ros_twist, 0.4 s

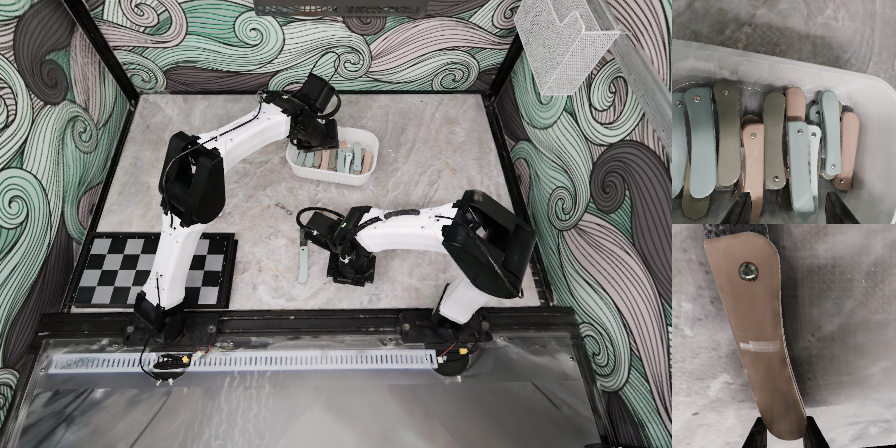R 108 -92 22, -6 1 -100, -16 -99 0, 21. L 457 -42 101, 39 -33 -86, -10 -94 31, 44. Camera -174 -45 847, 47 -2 -88, -1 -100 1

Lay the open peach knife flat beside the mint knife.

right_twist: {linear: {x: -0.001, y: 0.000, z: 0.000}, angular: {x: 0.00, y: 0.00, z: 0.00}}
right_gripper: {position: 0.045}
left_twist: {linear: {x: 0.025, y: 0.000, z: -0.007}, angular: {x: 0.02, y: -0.05, z: 0.03}}
left_gripper: {position: 0.033}
